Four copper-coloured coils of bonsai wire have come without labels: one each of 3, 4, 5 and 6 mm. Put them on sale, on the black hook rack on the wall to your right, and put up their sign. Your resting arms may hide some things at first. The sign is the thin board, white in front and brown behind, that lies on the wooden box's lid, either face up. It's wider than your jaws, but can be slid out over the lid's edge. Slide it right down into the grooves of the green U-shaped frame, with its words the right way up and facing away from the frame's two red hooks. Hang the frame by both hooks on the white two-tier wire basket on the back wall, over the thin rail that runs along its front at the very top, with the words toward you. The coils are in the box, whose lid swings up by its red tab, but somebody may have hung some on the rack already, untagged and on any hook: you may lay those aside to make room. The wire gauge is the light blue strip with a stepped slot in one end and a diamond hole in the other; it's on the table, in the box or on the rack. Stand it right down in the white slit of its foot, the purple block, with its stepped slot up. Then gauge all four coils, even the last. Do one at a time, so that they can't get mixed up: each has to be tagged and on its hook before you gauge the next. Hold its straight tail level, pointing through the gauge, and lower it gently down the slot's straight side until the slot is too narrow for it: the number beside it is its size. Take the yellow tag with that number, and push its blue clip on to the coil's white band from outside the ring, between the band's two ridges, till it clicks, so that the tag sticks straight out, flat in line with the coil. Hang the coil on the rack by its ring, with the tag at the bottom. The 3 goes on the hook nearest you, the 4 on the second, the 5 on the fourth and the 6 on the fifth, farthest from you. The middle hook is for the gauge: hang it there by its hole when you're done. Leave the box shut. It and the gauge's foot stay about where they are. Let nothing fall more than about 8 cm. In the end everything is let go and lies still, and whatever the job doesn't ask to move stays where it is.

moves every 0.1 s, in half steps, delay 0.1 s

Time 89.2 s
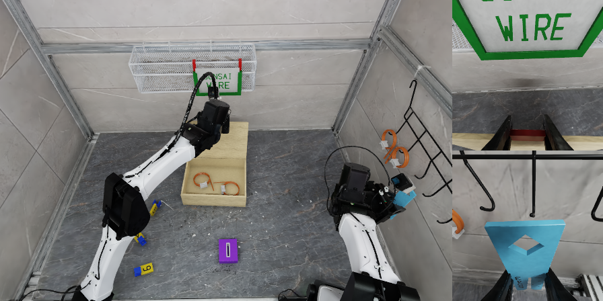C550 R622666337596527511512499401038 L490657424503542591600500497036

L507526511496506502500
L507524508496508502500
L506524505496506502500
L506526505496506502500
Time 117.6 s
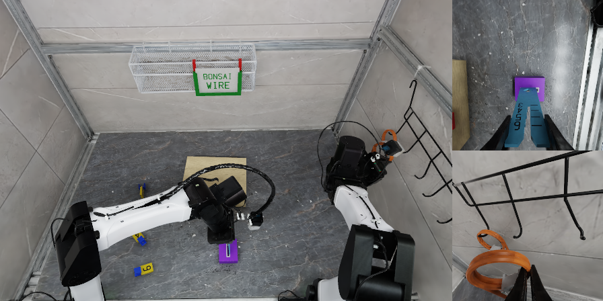C550 R621656366593516532529519406007 L502691325527596502503501400037

R464536449486500527495 L490506490
R465548447483502535495 L490506487
R466560453479502542495 L488504486
R463568460476500550495 L487504484
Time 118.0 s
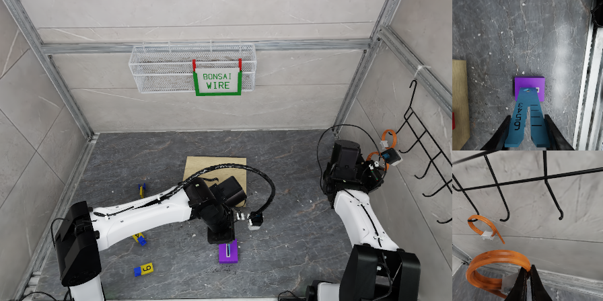C550 R615661358590532530525517405007 L502691325527596502503502400037

R460566463477500555495 L487502484
R462566465475500557495 L485502483496500505490
R460570466474500559495 L485502483496500505490
R464576469471500559495 L484500482496500505490
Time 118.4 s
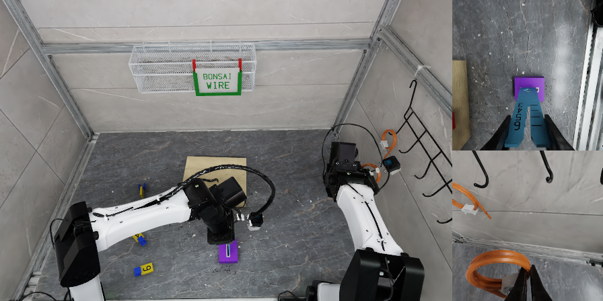C550 R610669354579555527523514404007 L502691325527596503503502400037

R464580469470500558495 L484500482496500505490
R465578470470500558495 L482502484496498505490
R466572473471500559495 L483502486496498505490
R465568477474500559495 L484506488496498505490
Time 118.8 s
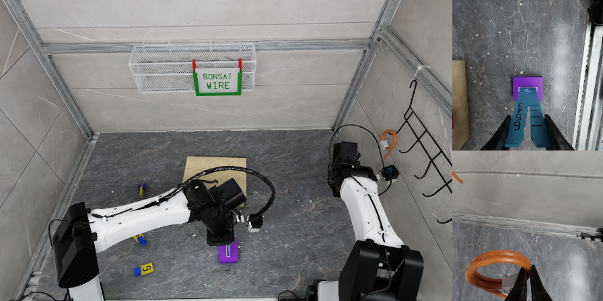C550 R605680350562577518519507402007 L502691324527596503502502400037

R465566480474500559495 L484508488496498505490
R464566481474498559495 L486508489496498505490
R462564483473498560495 L486508489495498506490
R463562486473496560495 L486508489495498506490
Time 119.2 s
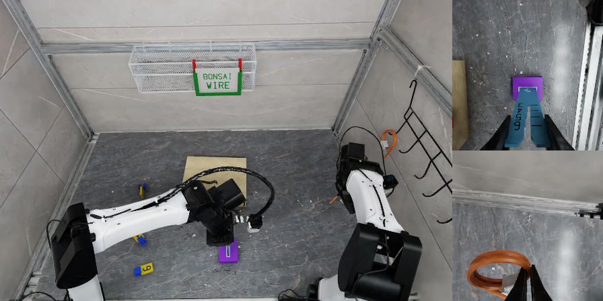C550 R602689347540591508516501401007 L502691324527596503503502400037

R463560486473496560495 L486508489495498506490
R463560489473494560495 L486508489495498506490
R463558489473494560495 L486508489495498506490
R467556494474494561495 L486508489495498506490
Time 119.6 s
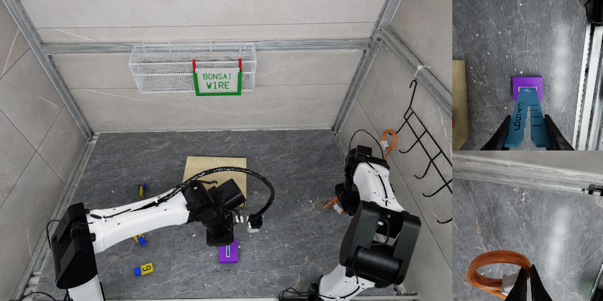C550 R599699346516599497516494402007 L502691324527596503503502400037

R468554498474494561495 L486508489495498506490
R477556510476494560495 L486508489495498506490
R482554519477494555495 L486508489495498506490
R483538512481494544495 L486508489495498506490
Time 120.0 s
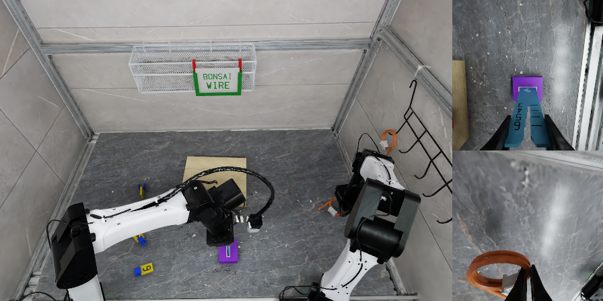C550 R599708350492599488519489402007 L502691324527596503503502400037

R480536497486496530495 L486508489495498506490
R477530484490496523495 L486508489495498506490
R479534481491498518495 L486508489495498506490
R481542479489498517495 L486508489495498506490
